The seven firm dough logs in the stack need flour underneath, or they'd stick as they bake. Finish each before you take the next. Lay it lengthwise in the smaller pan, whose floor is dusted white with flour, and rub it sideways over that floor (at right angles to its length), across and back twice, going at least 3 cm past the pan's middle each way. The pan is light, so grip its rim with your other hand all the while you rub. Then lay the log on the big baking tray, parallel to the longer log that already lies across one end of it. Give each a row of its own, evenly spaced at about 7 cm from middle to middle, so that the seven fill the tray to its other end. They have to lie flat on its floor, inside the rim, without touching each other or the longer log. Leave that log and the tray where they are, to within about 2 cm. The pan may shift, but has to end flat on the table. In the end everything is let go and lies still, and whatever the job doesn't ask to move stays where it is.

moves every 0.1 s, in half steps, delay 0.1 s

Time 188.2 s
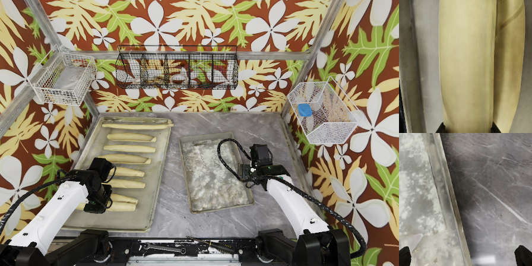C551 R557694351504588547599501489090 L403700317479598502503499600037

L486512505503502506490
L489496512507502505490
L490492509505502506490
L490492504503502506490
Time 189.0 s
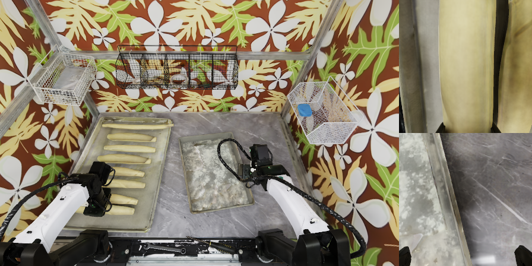C551 R557694351504588547599501489090 L402704316478598501504500600037

L496496501
hold
hold
hold
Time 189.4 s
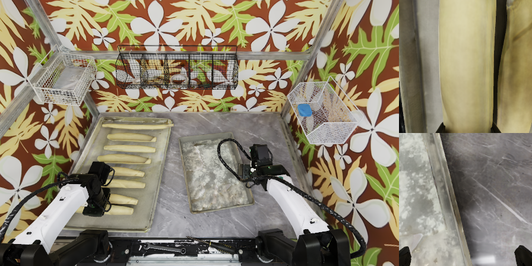C551 R557694351504588547599501489090 L401703316477597501504500600037

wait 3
L502526493496498498490
L501556483492500500490
L501572483492500500490
L501574486
L501558501
L502552509
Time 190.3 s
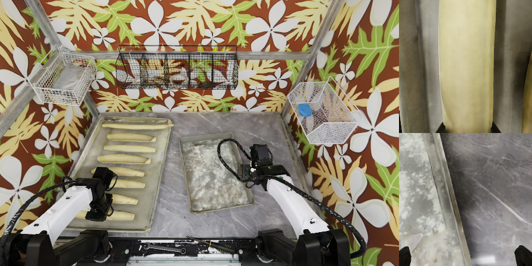C551 R557694351504588547599501489090 L401712313477597496504505600037

L501538507504498499516
L501526504504498499516
L500516503503498500514
L502516496
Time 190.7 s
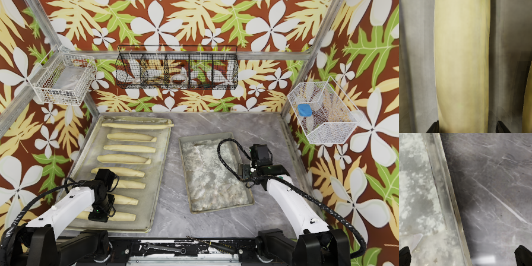C551 R557694351504588547599501489090 L401715315476597498505503600050

L511474509509498498500
L518432526519498497500
L528398526517498495500
L535384515510498496500
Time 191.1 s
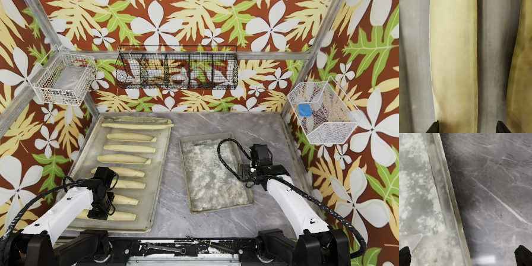C551 R557694351504588547599501489090 L402709318476597506505495600051

L544400490487496498534
L554414479476494500534
L548430478474490501518
L538446477477488502500
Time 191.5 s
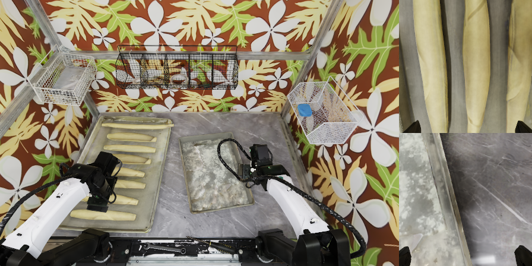C551 R557694351504588547599501489090 L410690324478597511509491599084

L517472471483488502500
L509488471487490501500
L503502473489492499500
L504504480490494498500
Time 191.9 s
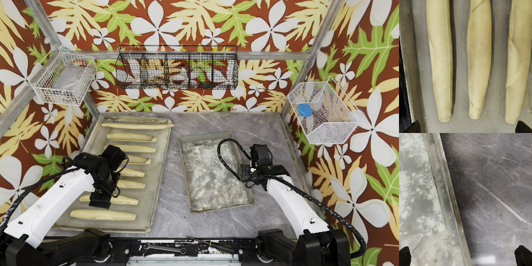C551 R557694351504588547599501489090 L413685323476597505506496600084

L504504486493496498500
L505504488493496498500
L505504490495498497500
L506504492
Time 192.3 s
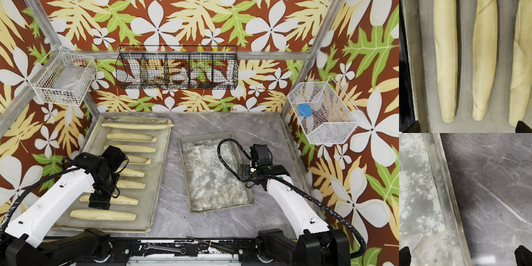C551 R557694351504588547599501489090 L413685322476597503504498600084

L506504495
L504502496
L501502499
hold
